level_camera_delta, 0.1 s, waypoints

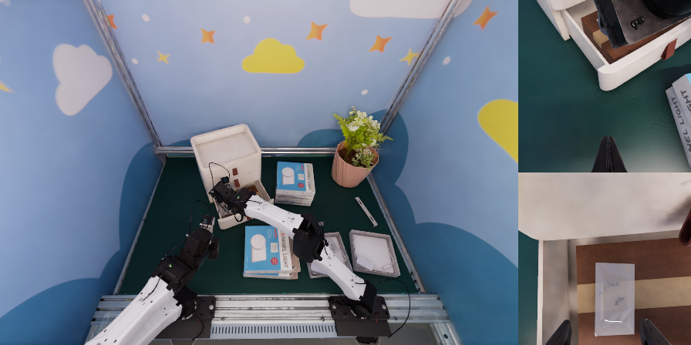R -119 803 506, -21 81 55, 94 2 34, 56. L -171 775 338, 13 66 74, 98 1 -18, 0. Camera 897, 1 76 65, 100 -1 0

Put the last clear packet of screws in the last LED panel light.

R505501506502503498501 L500502498498502501500
